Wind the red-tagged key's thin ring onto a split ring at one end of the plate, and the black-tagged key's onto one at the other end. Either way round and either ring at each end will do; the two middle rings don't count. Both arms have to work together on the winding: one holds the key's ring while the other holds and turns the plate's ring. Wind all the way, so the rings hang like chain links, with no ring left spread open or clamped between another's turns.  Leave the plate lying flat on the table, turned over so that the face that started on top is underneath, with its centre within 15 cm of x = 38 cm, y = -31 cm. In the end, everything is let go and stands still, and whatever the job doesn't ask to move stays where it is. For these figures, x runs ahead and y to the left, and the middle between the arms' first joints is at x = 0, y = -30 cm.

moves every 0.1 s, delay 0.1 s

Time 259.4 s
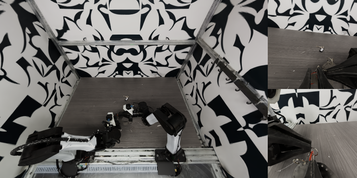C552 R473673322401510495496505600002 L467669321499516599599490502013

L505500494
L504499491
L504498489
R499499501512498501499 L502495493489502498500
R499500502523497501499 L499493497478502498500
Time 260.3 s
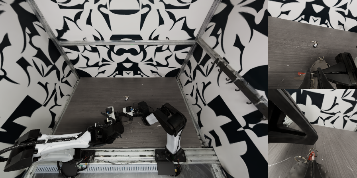C552 R472673322401510495493476597002 L471661321506539592598481501013

R498502504542496501499 L490521490455509505500
R498503504541496501499 L494517488455509502500
R498504504541496501499 L496517487455510502500
R498504504540496501499 L498519486454510502500
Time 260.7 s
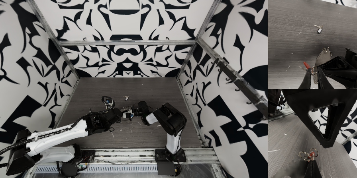C552 R472672323400509496491440579002 L468662324509571570598482505013

R498505504540496500499 L499518485454512501500
R499506504540497500499 L500515484455512499500
R499507503528497499499 L500512481467510499500
R500508502517498499499 L500509479478509500500
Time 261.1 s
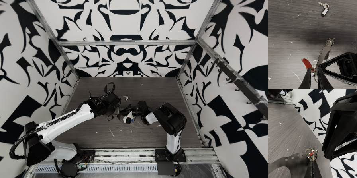C552 R471671323400508496491414550002 L468665326513592536598484508013

R500508502508499499499 L500507479487507500500
R500508502503499499499 L501504486492505500500
R500508502 L502502492495504500500
R500508502 L502501494497503500500
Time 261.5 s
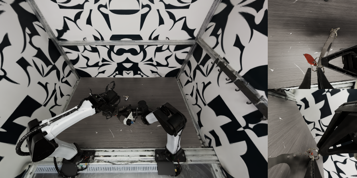C552 R471671323400508496491409539002 L467667322514596523599484506013

R500508502 L501501497498502500500
R500508501 L500501498
R501506499
R500503499
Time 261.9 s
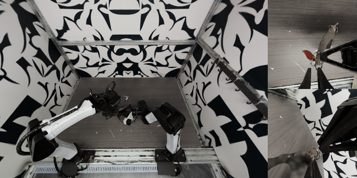C552 R471672324400509496490409539002 L467667321515597521599484504013

hold
hold
hold
hold
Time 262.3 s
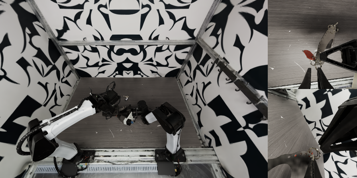C552 R471673324401509495490409539002 L467667321515597521599484504013

hold
L501500503497505506495
L501500505494510512495
L501500506492514518500
L497501503490516521500
L492501499490517524500
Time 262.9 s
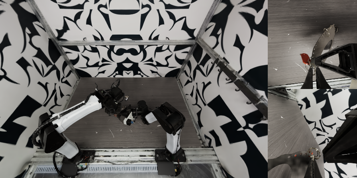C552 R471673324401509495490409539002 L471667325508599515600493496008

L490501497489517525500
L488500496488518526500
L487500496488518527500
L485499494491513521500
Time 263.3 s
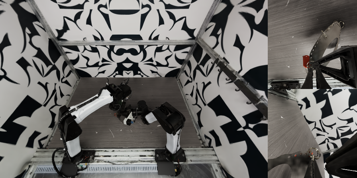C552 R471673324401509495490409540002 L473667327490599506597511480008

L484499491493508515500
L483497490496504510500
L488496494498502506500
L491498496499502505500
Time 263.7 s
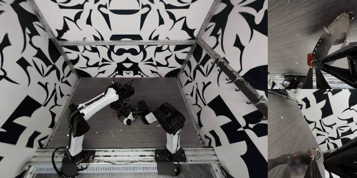C552 R471673324401509495490409540002 L471668327479598501594520471008

L492498496499501504500
L494498497499501503500
L496499498
L498499498
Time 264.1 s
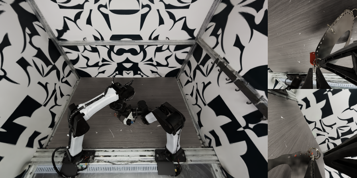C552 R471673324401509495490409540002 L470667326476597501593523470008

L498499498
L499499498
L499500498
L499499498
L499499498
L499500498
L499499498
L499499498
L499499498
L498500498
L498500498
L499499498
L498500498
L498500498
L498500498
L499500498
L498501499
L497501499
L497503499
L497504499
L498503499
